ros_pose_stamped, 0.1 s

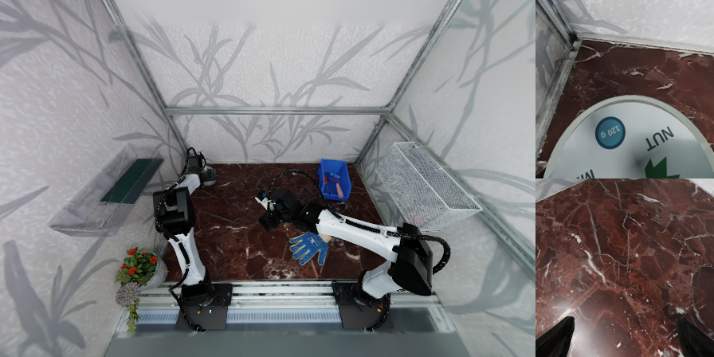R 276 70 170, 42 57 -70, 80 -60 0, 93. L 565 416 85, 69 13 -72, 19 -98 0, 79. Camera -45 62 789, 64 0 -77, -1 -100 0
right_pose: {position: {x: 0.2757, y: 0.0697, z: 0.1702}, orientation: {x: -0.824, y: -0.414, z: -0.345, w: 0.175}}
right_gripper: {position: 0.0927}
left_pose: {position: {x: 0.5652, y: 0.4157, z: 0.0851}, orientation: {x: -0.922, y: -0.088, z: -0.375, w: 0.035}}
left_gripper: {position: 0.0794}

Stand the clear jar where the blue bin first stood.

right_pose: {position: {x: 0.2756, y: 0.0696, z: 0.1700}, orientation: {x: -0.824, y: -0.414, z: -0.345, w: 0.175}}
left_pose: {position: {x: 0.5649, y: 0.4176, z: 0.0853}, orientation: {x: -0.922, y: -0.092, z: -0.373, w: 0.037}}
left_gripper: {position: 0.0741}
